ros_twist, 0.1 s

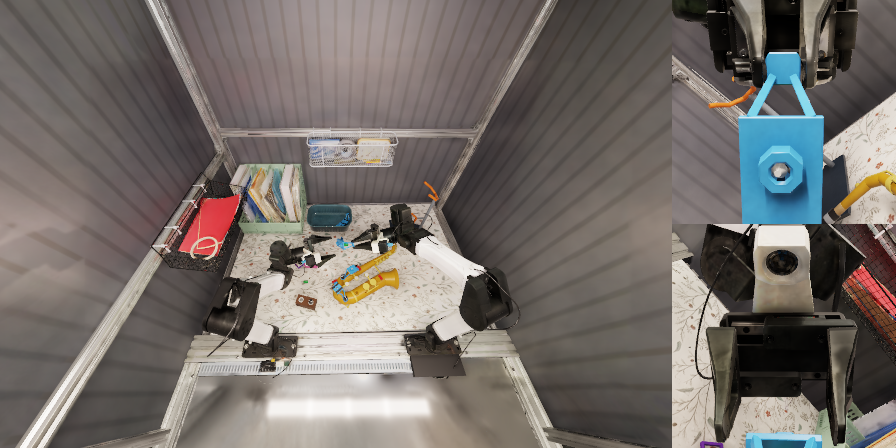R 275 -18 294, -18 97 -13, 65 22 73, 15. L 287 76 253, 21 -97 10, -65 -21 -73, 62. Camera -125 54 897, 63 0 -77, -1 -100 -1

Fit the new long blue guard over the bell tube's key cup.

right_twist: {linear: {x: 0.000, y: 0.000, z: 0.000}, angular: {x: 0.00, y: 0.00, z: 0.00}}
right_gripper: {position: 0.000}
left_twist: {linear: {x: 0.008, y: -0.052, z: 0.029}, angular: {x: 0.15, y: 0.06, z: 0.03}}
left_gripper: {position: 0.064}
